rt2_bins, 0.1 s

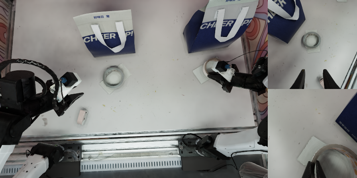R 298 -365 48, 37 62 -69, 87 -48 3, 10. L 231 168 196, 38 -56 -74, -83 -56 -1, 35. Camera 128 -26 773, 17 0 -99, -4 -100 -1

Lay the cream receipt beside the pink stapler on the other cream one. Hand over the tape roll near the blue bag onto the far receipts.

0 128 128 125 128 128 128 255 128 128 128 128 128 128 157
